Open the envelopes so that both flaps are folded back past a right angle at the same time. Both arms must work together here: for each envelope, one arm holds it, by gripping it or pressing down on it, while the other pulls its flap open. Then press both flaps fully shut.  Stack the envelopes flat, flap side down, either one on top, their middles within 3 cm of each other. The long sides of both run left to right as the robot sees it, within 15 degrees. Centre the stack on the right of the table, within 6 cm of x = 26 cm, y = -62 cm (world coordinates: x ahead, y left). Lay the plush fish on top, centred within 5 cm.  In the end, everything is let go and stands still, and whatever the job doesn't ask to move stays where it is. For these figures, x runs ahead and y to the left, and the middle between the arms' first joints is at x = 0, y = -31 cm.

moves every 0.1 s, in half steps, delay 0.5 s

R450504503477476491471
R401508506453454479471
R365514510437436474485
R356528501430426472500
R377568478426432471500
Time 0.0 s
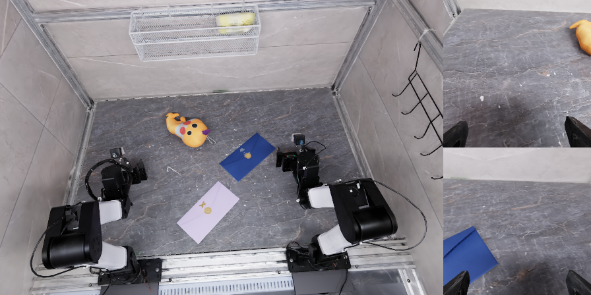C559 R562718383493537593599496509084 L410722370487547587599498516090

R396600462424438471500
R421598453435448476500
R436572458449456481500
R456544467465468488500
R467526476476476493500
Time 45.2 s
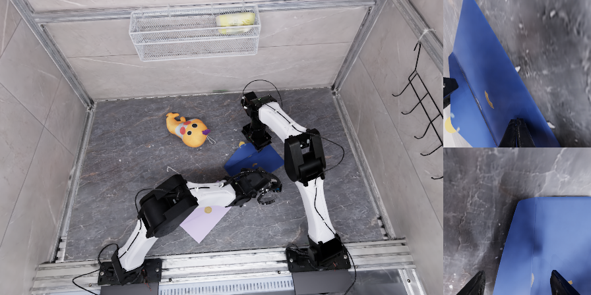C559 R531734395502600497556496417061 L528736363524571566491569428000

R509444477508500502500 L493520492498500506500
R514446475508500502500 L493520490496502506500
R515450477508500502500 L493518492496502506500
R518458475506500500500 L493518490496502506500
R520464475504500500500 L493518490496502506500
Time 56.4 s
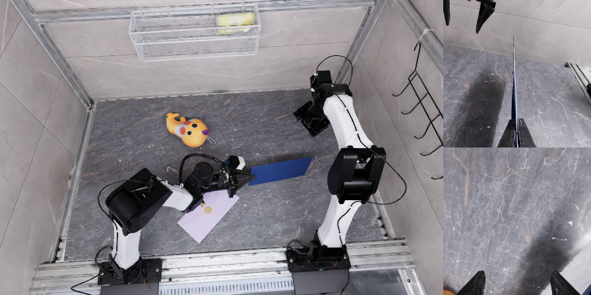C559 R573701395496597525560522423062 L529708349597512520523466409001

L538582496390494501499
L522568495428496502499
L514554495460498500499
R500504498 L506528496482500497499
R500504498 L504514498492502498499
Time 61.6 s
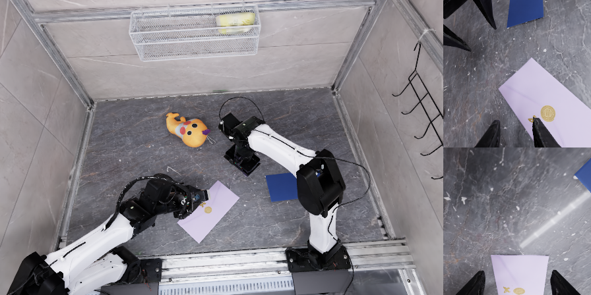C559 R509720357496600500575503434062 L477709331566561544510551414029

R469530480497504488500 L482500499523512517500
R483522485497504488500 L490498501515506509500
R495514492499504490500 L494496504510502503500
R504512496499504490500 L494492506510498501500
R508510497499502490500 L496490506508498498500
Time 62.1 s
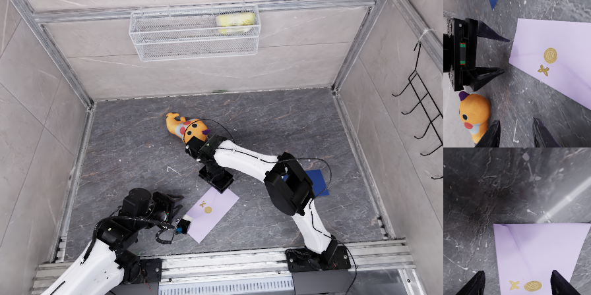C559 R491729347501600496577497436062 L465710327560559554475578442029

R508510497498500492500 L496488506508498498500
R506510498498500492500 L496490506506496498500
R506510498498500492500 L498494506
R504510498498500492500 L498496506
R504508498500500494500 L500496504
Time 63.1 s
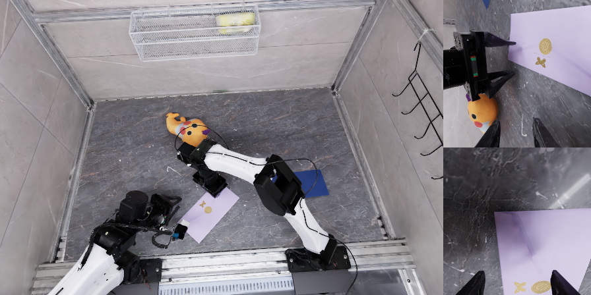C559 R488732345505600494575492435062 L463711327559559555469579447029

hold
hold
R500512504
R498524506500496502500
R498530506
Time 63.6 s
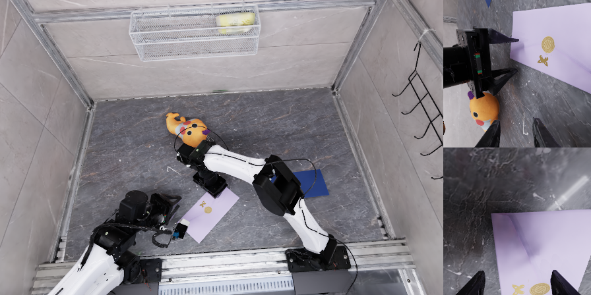C559 R489732345506600495575492435062 L463710327558559556470580448029

R500536506
R502538504
R502538504
R502530504
R502524504
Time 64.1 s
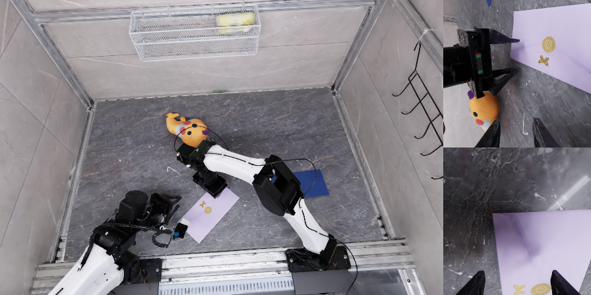C559 R488733345505600495575493435062 L463710327558559556471580448029

R502518502
R502518502
R502516502
R504516502
R504514500
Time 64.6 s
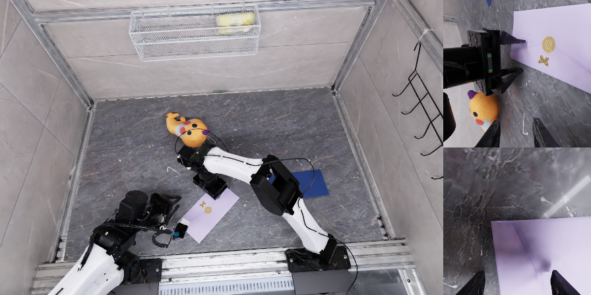C559 R488737345505600495575493435062 L463710327558559556471580448029

R502510498
R500508498
R500508498
R500506498
R500506498
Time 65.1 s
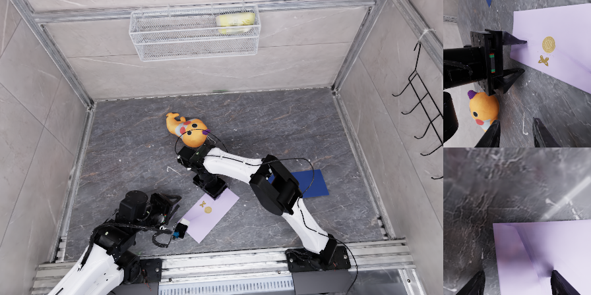C559 R488738345505600495576493436062 L463710327558559556471580448029

R500508498
R500506498
R500506498
R500506498
R500506498
R500506498
R500508498498500500466 L500500500500502500518
R500508498498500500466 L500500500500502500518
R506506496496502498481 L500500500500502500510
R508504495496502496491
R506504494496502496491
R508502495496502496491
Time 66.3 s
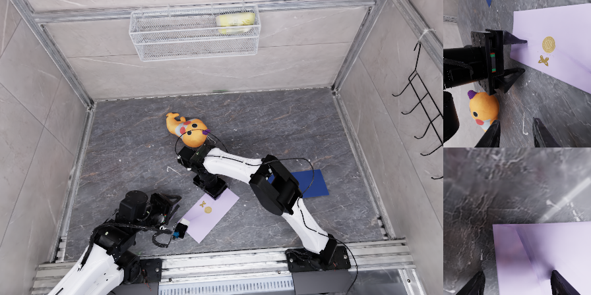C559 R487738346504600496577494436042 L463710327558559556471580448042

R506492494
R506480494
R516458499
R526434506
R555426523494516506490
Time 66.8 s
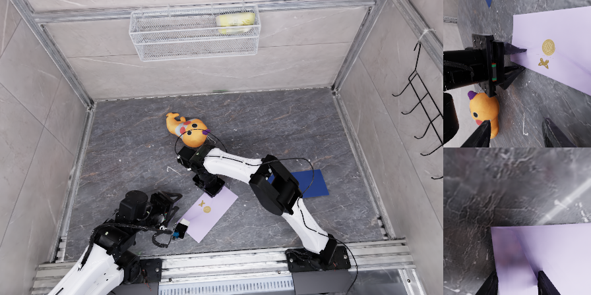C559 R487738346504600496577495436037 L463710327559559556470580448047

R578422541493530514490
R603422552493540520490 L539494514517518487500
R609422559495542524490 L580490529532536474500
R605430559496540526490 L606494537544550467500
R599438558496538526490 L618486539552554461500
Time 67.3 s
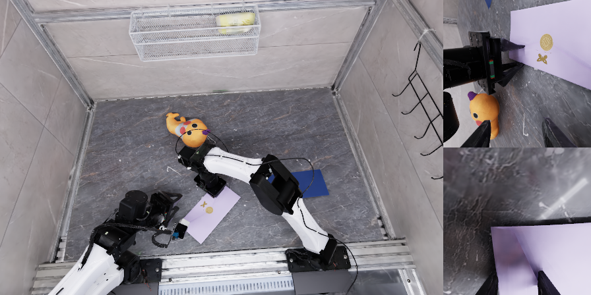C559 R491737346508599493576489436037 L463710327559559556470580448047

R599442556498536526490 L610460537561550460500
R599442558498536526490 L600440536565546460500
R562446538503524520490 L576430527560536464500
R521450519505510516490 L555432517550526471500
R492454500505500510490 L555438517539516478500
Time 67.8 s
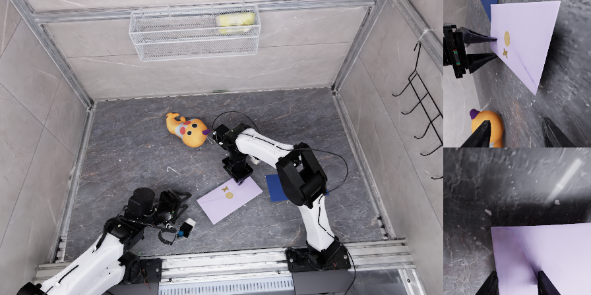C559 R517730357498599484554487417037 L474718331572551547469584456047

R482456493505496510490 L565456522527510484500
R486456495505498508490 L570476528519506489500
R488456497506498506490 L566488534510500493500
R490460497506500506490 L542488529506494494500
R492472500506500504490 L521486519504492494500
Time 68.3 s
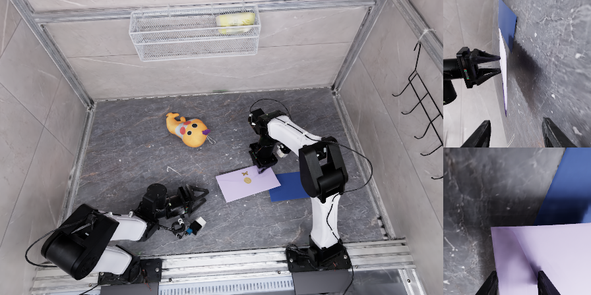C559 R531728365487598482540488409037 L488717336588529538476596483047

R496484504 L505488510502492496500
R498494506 L504494506500494498500
R498500506 L504498504
R500502506 L504498504
R500502504 L502498504
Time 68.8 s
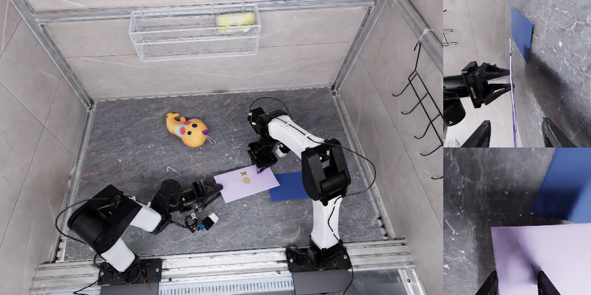C559 R530724364485597484541491409037 L498716340590524537478597490047

R500504502 L502498504
R500504502
R500504502
R500504502
R500504502
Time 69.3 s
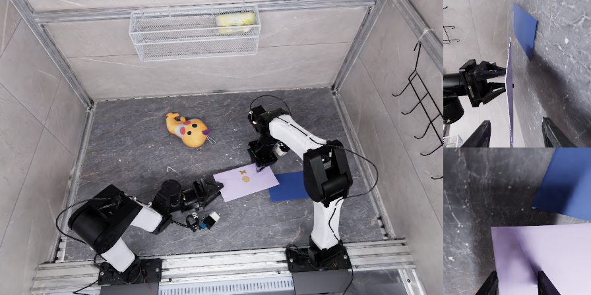C559 R530723364484598485541493409037 L498715340589523538479597490047

hold
hold
hold
hold
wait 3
L500498498500500500460
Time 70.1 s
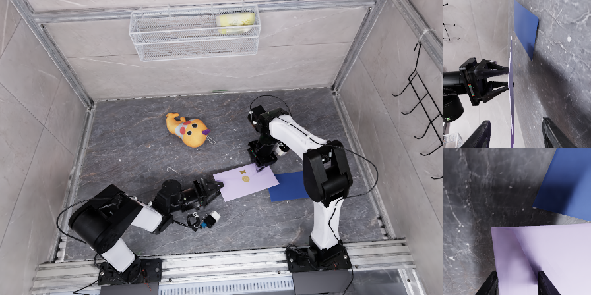C559 R529723365484598485541493409037 L498715341589523539479597490047

L500498498500500500460
L500498498500500500472
L498500500500500500494
L498502498
hold
hold
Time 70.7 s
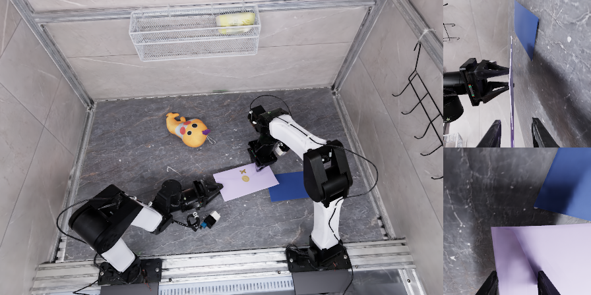C559 R529723365484598486541493409037 L498715341589523539479597490006

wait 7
R500500498498500500525
R500498500498500500525
R519456515498500500518
R538416532
R569400556514492495500 L516476501468496474499
R600408564527484490500 L530456504433494450499
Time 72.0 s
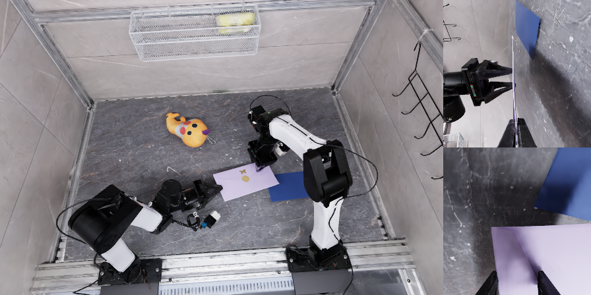C559 R529723365484598485541493409044 L498715341589523539479597490001

R628438562533476482500 L550450509402492438499
R638444569539472478500 L567450516382494435499
R641434585549470479500 L579460523370498438499
R640426599557468479500 L583474523361502443499
R638422607561466480500 L583492521355504449499
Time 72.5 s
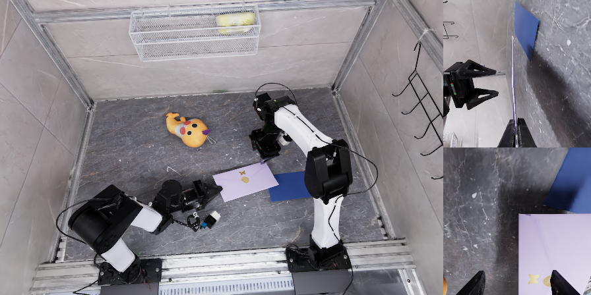C559 R535712374483598491540498409061 L499714340590522538486596477001

R635422611563464478500 L583500517353506451499
R593432584551472481500 L581506515350504459499
R551440557539478486500 L581508517348500465499
R520444535529484490500 L579506519347498473499
R507446524522488493500 L577514521347498479499
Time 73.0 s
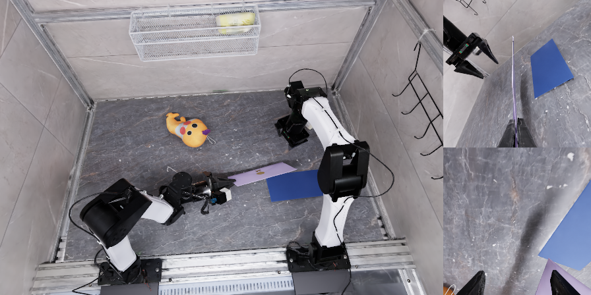C559 R564708388493599510552512416061 L514706345595512528520546413001

R507448520520492493500 L573526521345498482499
R507448520520494495500 L573534519343498486499
R505454516518496495500 L569552514346498489499
R503468512512498497500 L568564510350498491499
R504488506 L556582505370496496499
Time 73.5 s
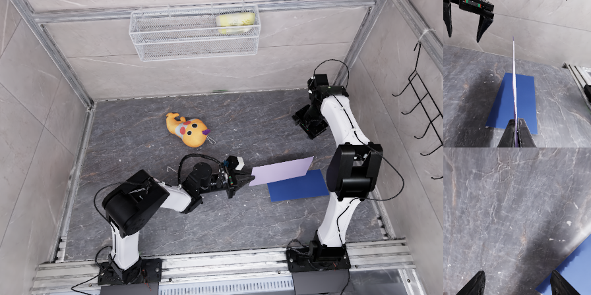C559 R573706394496598520559518422061 L529706348597512520523466409001

R502504502 L544594503390494503499
R500510500 L530582500428496504499
R500510498 L520568501460498502499
R500510498 L514540503482500497499
R500510498 L510520503494500496499
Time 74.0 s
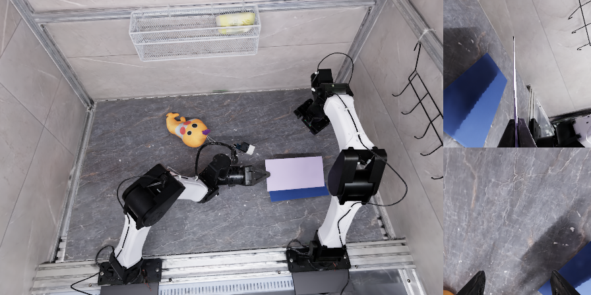C559 R574698397498596529562524426061 L541715352598518510520406473001

R500510498 L508514502
R500510498 L508512502
R500510498 L508512502
R500510498 L508512502
R500510498 L506510500
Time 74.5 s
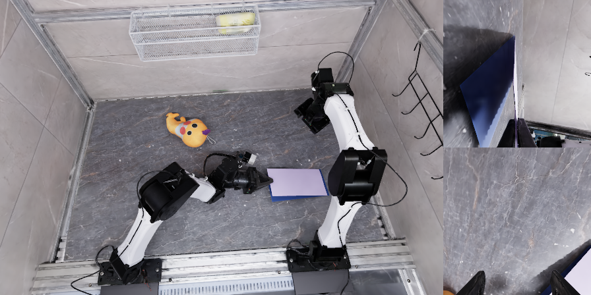C559 R574698397498596529562524426061 L544726351597522507522402504001

R500510498 L504508500
R500508498 L502506500
R500506500 L500506500
R500506500 L500504500
R500506500 L500504500
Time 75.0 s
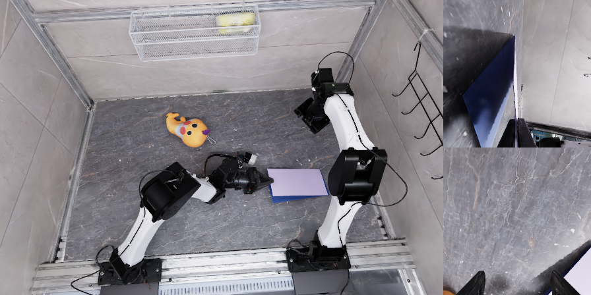C559 R574699397498596529562524426061 L545726352598521507520402504001

R500504500 L500504500
L498504500
L498504500
L498504500
L498504500
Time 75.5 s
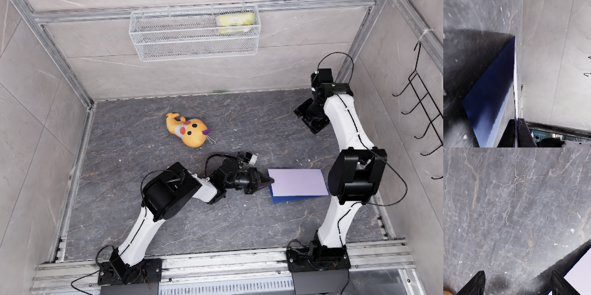C559 R574699397498596529562524425061 L545726352598520507520402504001

L498504500
hold
R524464495510480493500 L498504500500500504529
R551426493519460483500 L498504500498500508529
R573398488528440470500 L502508500499500524519
R587370485537428460500 L504502502500500536500
R577366487539426454500 L508494504501500548500
R567380490537426450500 L508488504503500556500
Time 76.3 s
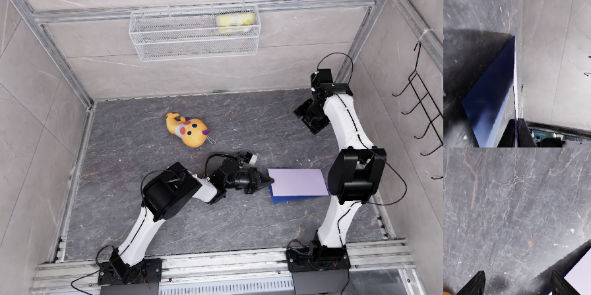C559 R574700397498596529563523426061 L545727352597521507521402503010

R552408497531436452500 L498484504503498550500
R548430499525446455500 L484488501501498546500
R536450500518460465500 L448484497500498536500
R528458500516470471500 L426468497500498526500
R516462501515480481500 L416438497513502517500
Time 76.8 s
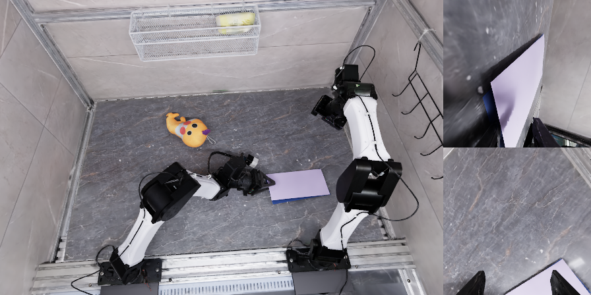C559 R590683394504590543590515460061 L547733351588547504547412506029

R510462499515488487500 L412414503528506508500
R508460500515492491500 L417396509538512502500
R506460500514496493500 L425388507544514499500
R506462498514498495500 L430392524534504502500
R506462498514498495500 L430400538520494507500
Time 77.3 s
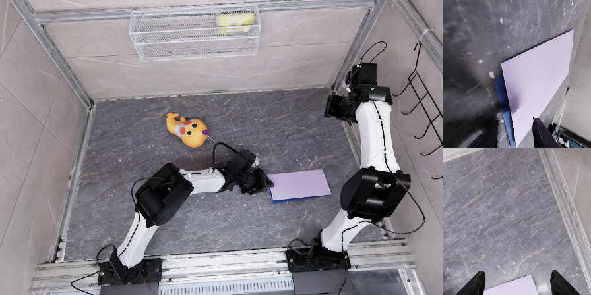C559 R595680394508587549598503480061 L538732349576565502565424504029

R506466498512498497500 L412416567507474514500
R504478500508498497500 L392422590501460520500
R502494502 L375426603499450524500
R498504504 L365430604496446526500
R498506502 L361440604494444528500
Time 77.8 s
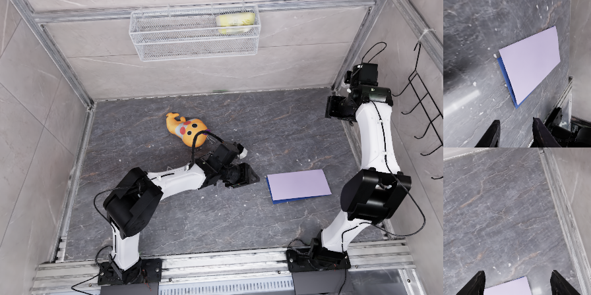C559 R596678394508585551598501482061 L525717351575566509566426488029

R498506500 L358450599490444527500
R498506500 L356462599488442529500
R498506500 L356482599484442531500
R498504500 L354504595480442533500
R498504500 L352512591478442533500
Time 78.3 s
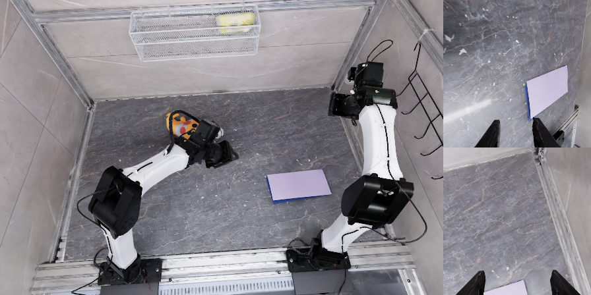C559 R597675394510583555599500483061 L504708371559577526578438509029

L352514587478442531500
L354514585478442531500
L374522566480448527500
L389532547480452525500
L412536523483462519500
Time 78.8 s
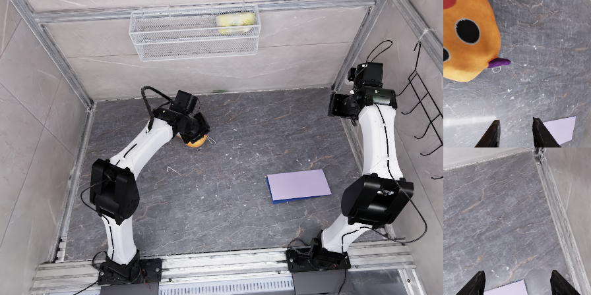C559 R597675394510583555599500483061 L479702394534587537579453538029

L431530516487472515500
L452522505491480509500
L466514502498486506500
L478504501500488504500
L482500501502490502500
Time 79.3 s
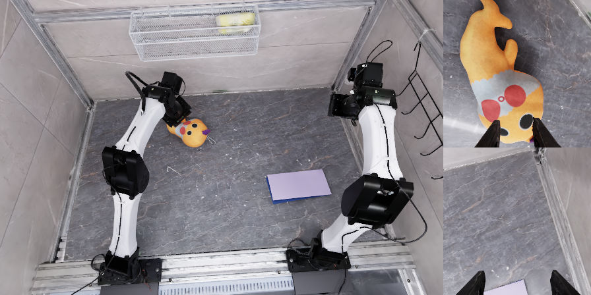C559 R597675394509583555599500483062 L457708411509594534571470564029

L484488505504490502500
L484488505504490502500
L484486503504490500500
L484486503504490500500
L486486503504492500500
